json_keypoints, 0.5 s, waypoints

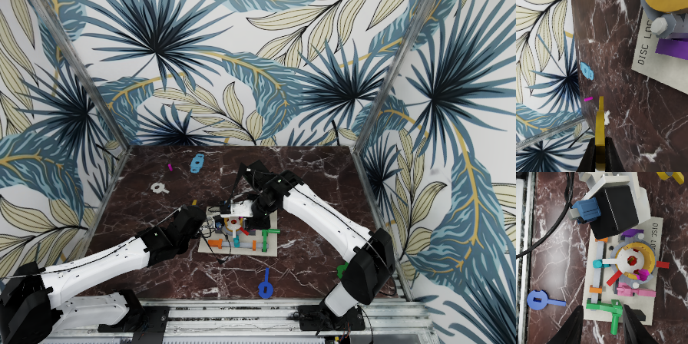R 235 -42 195, 2 43 -90, 100 6 6, 38. L 294 150 156, 83 6 -56, -56 -4 -83, 8. Camera -113 -65 890, 62 -1 -79, -1 -100 1
{"right": {"points": [231.8, -92.8, 303.9, 205.8, -43.5, 193.7, 263.5, -39.8, 197.0]}, "left": {"points": [195.0, 142.8, 222.8, 286.4, 149.1, 144.2, 301.9, 150.3, 167.1]}}

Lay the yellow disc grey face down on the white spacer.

{"right": {"points": [229.0, -95.3, 307.4, 210.8, -48.5, 194.8, 267.0, -43.3, 202.2]}, "left": {"points": [216.0, 138.1, 213.4, 306.6, 112.9, 138.2, 318.1, 122.6, 151.4]}}
